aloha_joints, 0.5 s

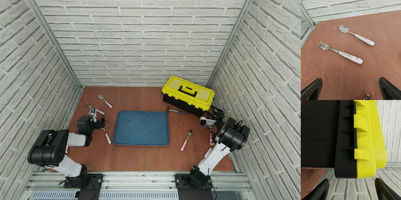R joints -41 118 38 80 -56 -89, 403 -478 126, 97 24 -1, 1 -1 100, 75. L joints 1 92 21 44 -3 8, 380 318 68, 89 6 -46, 0 -99 -13, 90. Camera -121 -58 895, 62 -1 -78, 0 -100 1
[0.024, 1.598, 0.361, 0.769, -0.051, 0.135, 0.97, -0.723, 2.056, 0.670, 1.392, -0.980, -1.559, 0.82]

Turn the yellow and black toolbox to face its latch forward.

[0.024, 1.598, 0.361, 0.769, -0.051, 0.135, 0.97, -0.678, 2.081, 0.763, 1.326, -0.939, -1.558, 0.80]
